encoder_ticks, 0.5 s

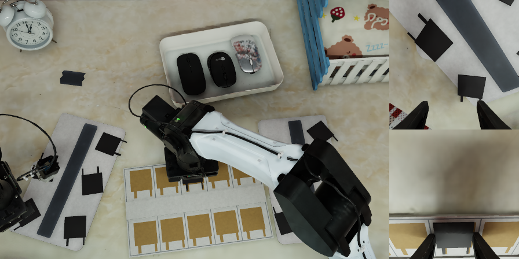R joints 50 127 95 -59 0 41, 271 12 17, -1 -1 -100, 13 -99 1, 43. L joints 17 68 36 -46 0 73, 206 365 59, 20 7 -98, -82 -54 -21, 60. Camera 10 13 868, 39 -1 -92, 0 -100 1
2614,3491,3128,1373,2049,2518,43,2238,2818,2460,1525,2044,2881,60

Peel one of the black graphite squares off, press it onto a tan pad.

2613,3489,3125,1374,2049,2517,58,2239,2818,2460,1525,2044,2881,58
